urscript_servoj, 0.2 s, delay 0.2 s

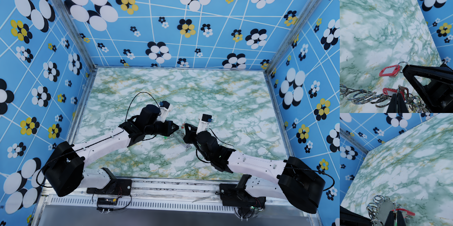R joints 56 71 26 23 24 48, 260 -45 146, 81 47 -35, 20 -78 -59, 3. L joints -40 77 44 -4 22 -35, 248 6 152, 30 -77 -56, -41 -64 65, 1. Camera -115 12 918, 50 3 -87, 5 -100 -1
servoj([0.9847, 1.2374, 0.4494, 0.3997, 0.4206, 0.8391]) # right
rq_move(246) # right
servoj([-0.7052, 1.3427, 0.7703, -0.0692, 0.3793, -0.6174]) # left
rq_move(251) # left

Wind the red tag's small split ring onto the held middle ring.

servoj([1.0553, 1.2831, 0.4380, 0.4798, 0.5259, 0.8591]) # right
rq_move(255) # right
servoj([-0.7136, 1.3404, 0.7952, -0.1172, 0.3516, -0.6960]) # left
rq_move(255) # left
